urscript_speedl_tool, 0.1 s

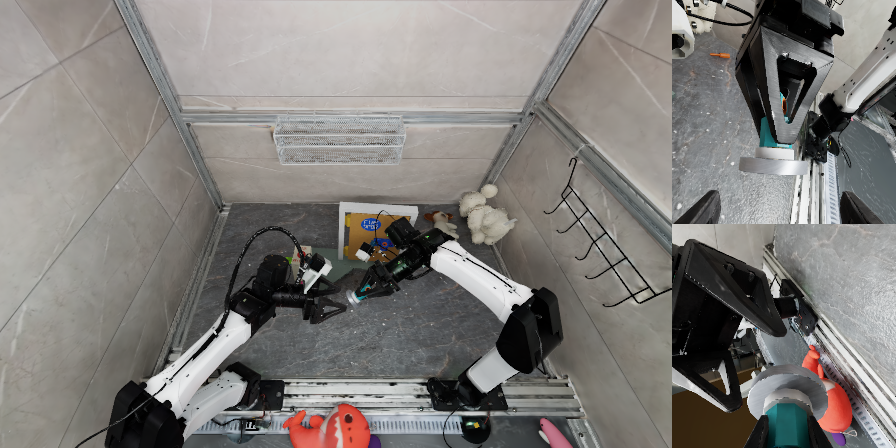R 72 658 316, -80 46 -38, 42 89 18, 23. L 8 656 300, 96 26 5, 17 -46 -87, 71. Camera 901, 0 77 64, 100 0 0

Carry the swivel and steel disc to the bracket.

speedl(in_tool([0.000, 0.000, 0.000, -0.01, 0.01, 0.02]), a=5) # right
rq_move(255) # right
speedl(in_tool([0.000, 0.000, 0.000, 0.00, 0.00, 0.00]), a=5) # left
rq_move(58) # left
